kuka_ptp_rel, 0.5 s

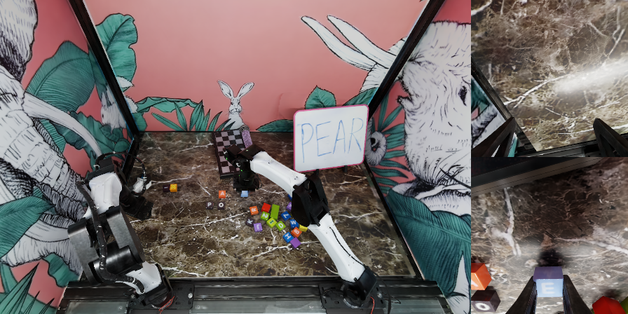R joints 42 148 137 -77 1 42, 377 31 26, 2 2 -100, -1 -100 -2, 28. L joints 29 88 64 -62 3 47, 248 424 100, 8 -3 -100, -34 -94 0, 92. Camera -123 87 863, 64 -2 -77, -1 -100 2

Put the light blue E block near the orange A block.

R: PTP_REL {A1 0.09, A2 -0.28, A3 -2.08, A4 1.70, A5 -0.01, A6 0.07}
R: GRIP(18.0)
L: GRIP(92.9)
